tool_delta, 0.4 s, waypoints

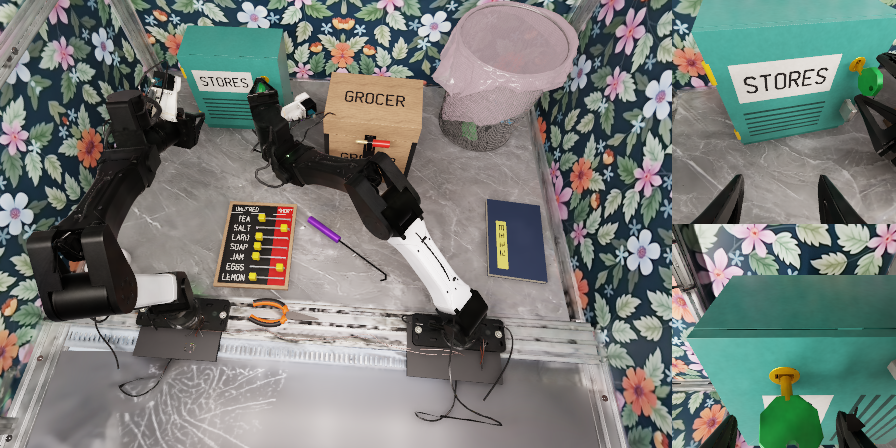R -175 681 705, -23 1 97, 1 100 -1, 62. L -324 659 611, 25 44 86, 96 0 -28, 49. Camera 878, 0 89 46, 100 0 0

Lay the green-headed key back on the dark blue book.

R502502504499500500501 L500500500500500500501
